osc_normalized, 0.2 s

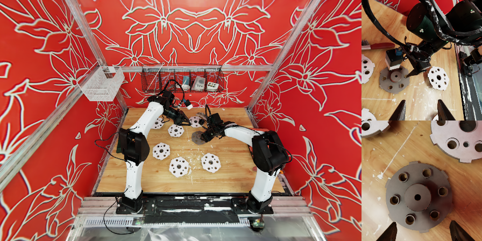R 410 -105 59, 33 33 -89, 68 -73 -3, 66. L 393 23 238, -10 -82 -56, -91 -15 38, 36. Camera -60 64 791, 64 1 -76, 0 -100 -1

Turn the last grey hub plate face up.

[-0.028, 0.021, -0.001, -0.021, 0.024, 0.011, -0.42, 0.000, 0.000, 0.000, 0.000, 0.000, 0.000, 0.21]
